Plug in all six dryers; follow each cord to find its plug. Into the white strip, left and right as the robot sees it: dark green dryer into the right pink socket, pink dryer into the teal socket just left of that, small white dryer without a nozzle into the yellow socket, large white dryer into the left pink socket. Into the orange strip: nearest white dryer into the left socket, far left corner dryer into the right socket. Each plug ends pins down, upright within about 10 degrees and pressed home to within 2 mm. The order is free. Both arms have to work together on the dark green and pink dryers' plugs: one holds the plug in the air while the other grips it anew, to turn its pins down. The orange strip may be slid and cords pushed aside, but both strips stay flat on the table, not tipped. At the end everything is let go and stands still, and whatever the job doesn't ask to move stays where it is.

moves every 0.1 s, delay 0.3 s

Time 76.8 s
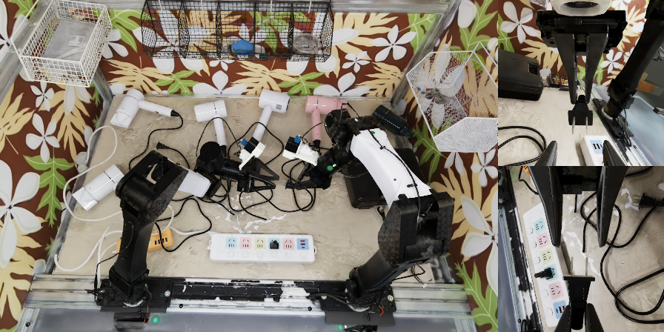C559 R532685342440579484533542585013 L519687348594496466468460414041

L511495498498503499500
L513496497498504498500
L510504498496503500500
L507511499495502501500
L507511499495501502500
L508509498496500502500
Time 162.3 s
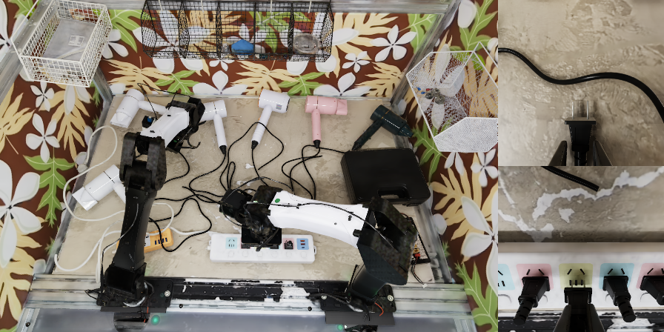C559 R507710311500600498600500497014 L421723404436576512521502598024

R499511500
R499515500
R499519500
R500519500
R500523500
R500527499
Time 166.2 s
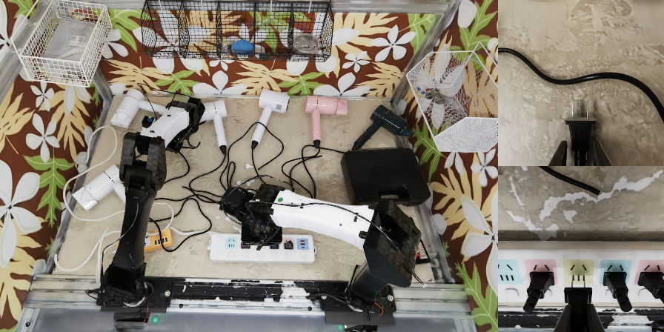C559 R506707312499600499600501497014 L421723404436576512521502598024

hold
hold
hold
hold
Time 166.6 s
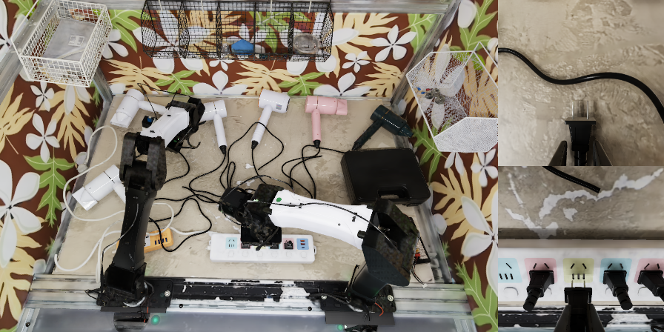C559 R506707311499600499600501497014 L421723404436576512521502598024

R500502500499500501490
R501504500
R501506499
R501507499
R501508499
R501508499
R501507499
R501506499
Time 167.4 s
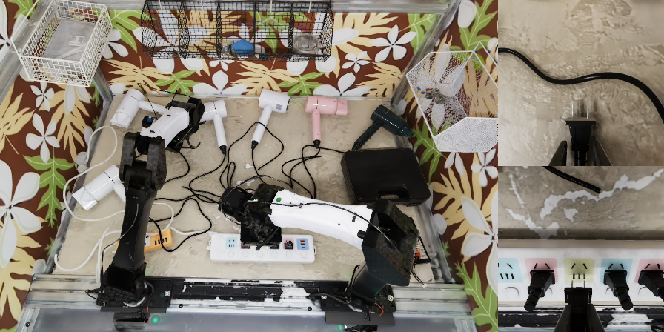C559 R506707311499600499600501497014 L421723404436576512521502598024

R501507499
R502506499
R501505499
R500502499
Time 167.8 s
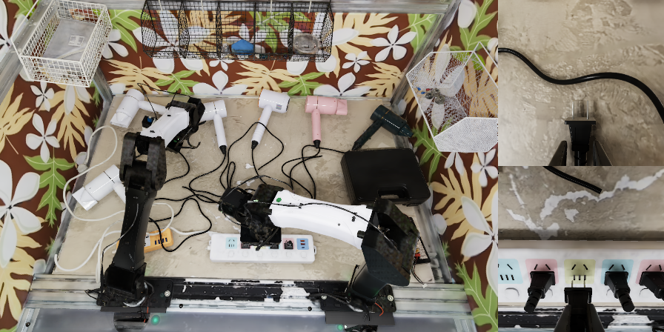C559 R506708311499600499600501497014 L421723404436576512521502598024

hold
hold
hold
hold
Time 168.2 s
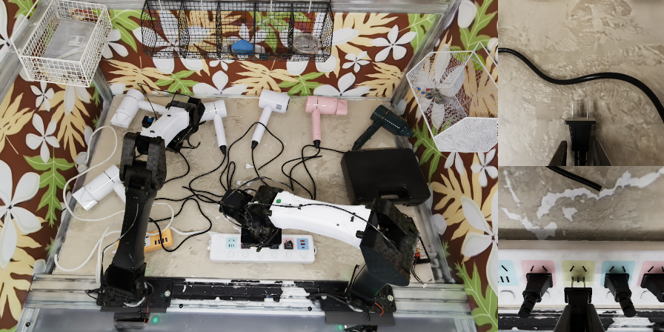C559 R506709311499600499600501497014 L421723404436576512521502598024

hold
R501500501499500499490
R501500502
R501501502
R501502502
R500502501
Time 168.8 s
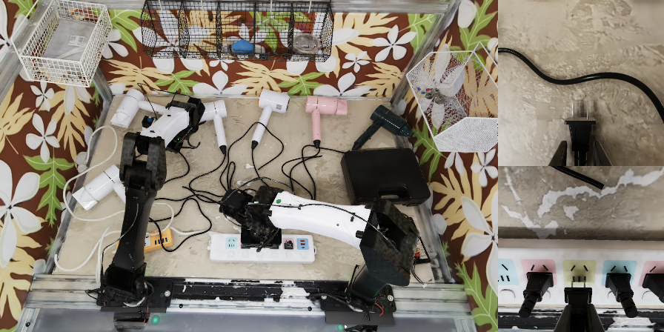C559 R506709311498600498600502498014 L421723404436576512521502598024

R500502501
R500503501
R500503501
R500503501
R500503501
R500503501
R501502501
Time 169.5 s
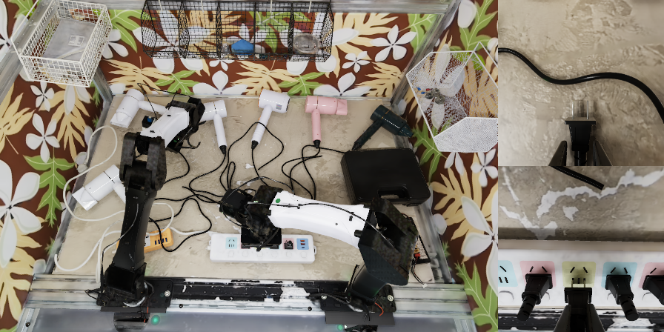C559 R506710311499600498600501498014 L421723404436576512521502598024

R501502501
hold
hold
hold
hold
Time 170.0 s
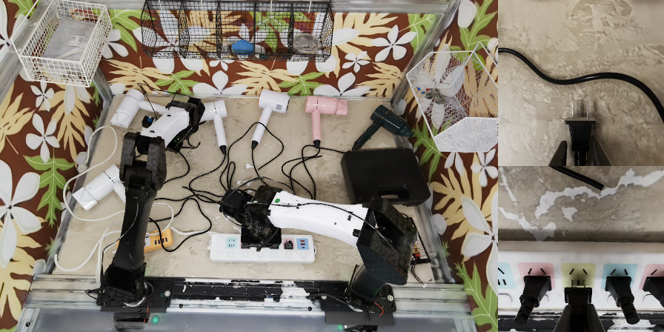C559 R506710311499600497600501498014 L421723404436576512521502598024

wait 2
R500501500
R500502500
R500505500
R500508500
R500511500
R500512500
R500509500
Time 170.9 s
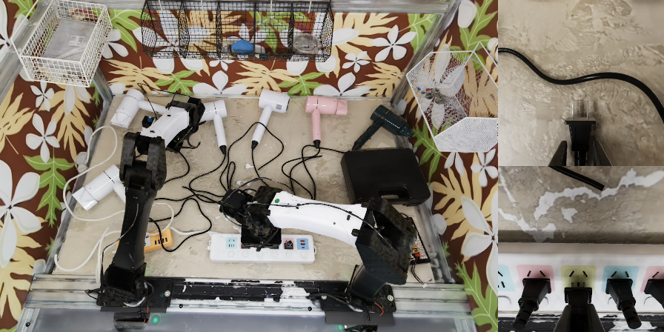C559 R506711311499600497600501498014 L421723404436576512521502598024

R501513500
R502517500
R502516499
R502517499
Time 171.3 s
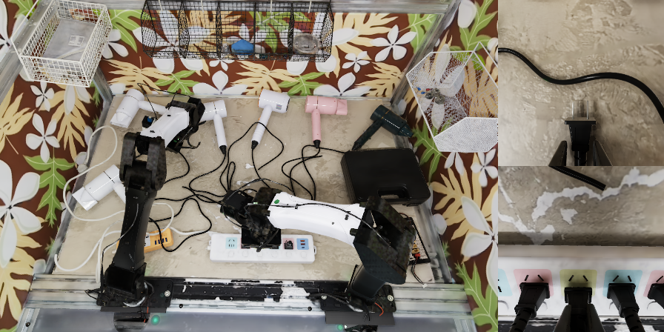C559 R506713311499600497600501497014 L421723405436576512521502598024

R501517499
R502517499
R502517499
R502513499
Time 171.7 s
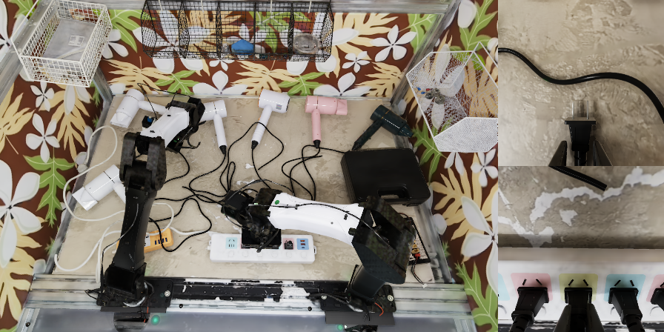C559 R506714311498600497600502497014 L421723405436576512521502598024

R502509499
R502505499
R502501499
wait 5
R500501500500500499529 L500500500500499500475
R500501500500500499529 L499501500500499499475
R500501499500500499523 L500501500500500499487
L500501500500500500487
R500498501 L500501500500500500487
R500498501
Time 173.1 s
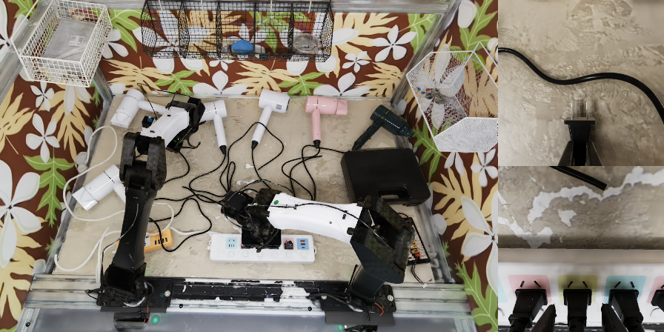C559 R506715311499600497600501497040 L421723405436576512521502598013

R500488501
R500478500
R499464502 L500491500
R498454503502499503500 L500480500
R498459506503496506500 L501466499500501499490
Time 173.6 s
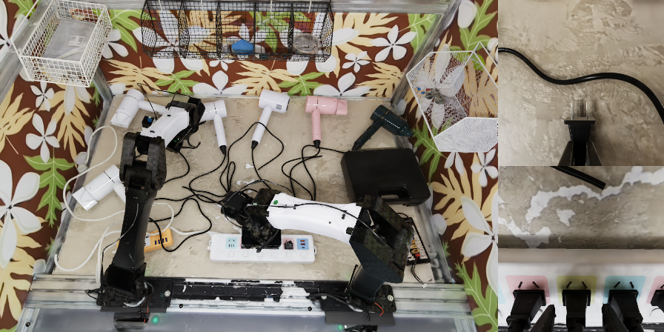C559 R506714311499600496600500497041 L421723405436576512521502598013

R499469507504493509500 L502454499500503499490
R501481505504493507500 L501458497
R497486508505492510500 L505458492499509498490
R493487510506490514500 L508461486498516496490
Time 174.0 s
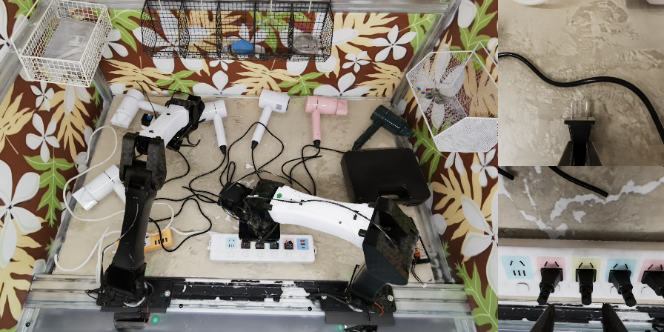C559 R504704313496600498600504499041 L421720405436576513521502598013

R490487513507489517500 L512465481497522495490
R486486515507487519500 L515466485499526494490
R483486515508486520500 L520471490500528493490
R481486515508485521500 L522476492500530493490
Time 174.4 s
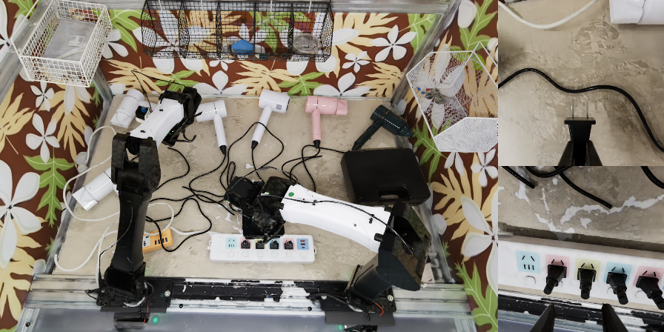C559 R505701315488599502599512506041 L421708401439577516528503596013

R481485514509485522500 L522480492499530493490
R480484515509485523500 L521481492499531493490
R479483515510485523500 L522480492500531492490
R478482515510485523500 L523481491500531492490
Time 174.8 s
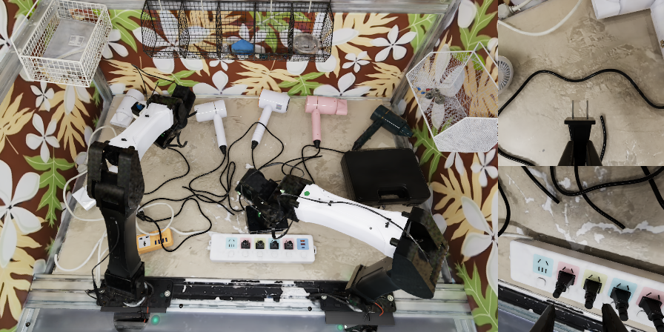C559 R504699319474596506595525518041 L424698394449581528551503586013

R477482515510484523500 L523481491500531492490
R477481515510484524500 L523482490501531493490
R477480515511484524500 L523484489501531493490
R477479515511484525500 L522485488500531493490
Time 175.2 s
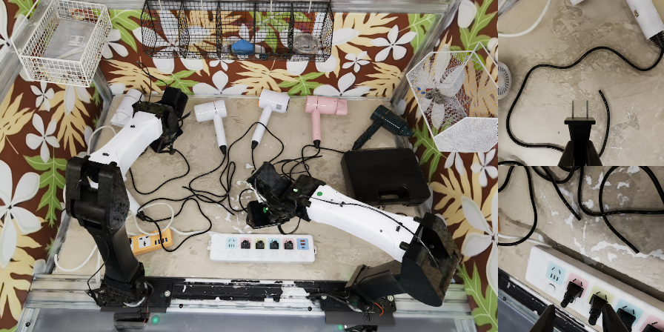C559 R501698323458590508587538530041 L428693388463586537572501569013

R476477514512483525500 L523485489500531492490
R477476515512483526500 L523486489501532492490
R477476514513483526500 L522488488501532492490
R478477513512483525500 L520488487501531492490
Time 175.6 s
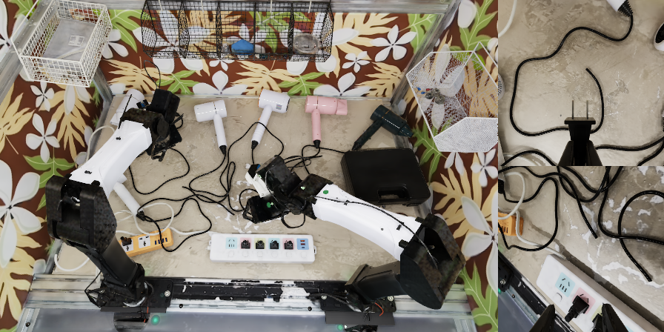C559 R499697328443582507576549542041 L433688382480588543588497547013

R478478513512483525500 L521487488501531492490
R478480512512483525500 L521488486501531492490
R479482512512483524500 L521491483500531492490
R480481511512483524500 L520493481500531492490
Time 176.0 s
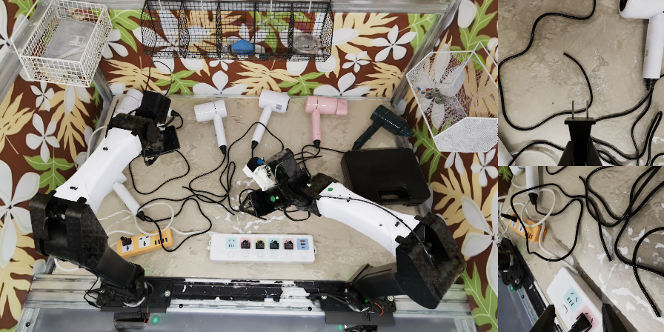C559 R495694333428569506561558554041 L438684377499590544598491520013

R481479512513483525500 L521493481499531492490
R482479511513483525500 L521493480500531491490
R483480510513483525500 L521494480500532491490
R484479509514483525500 L521493480501532491490
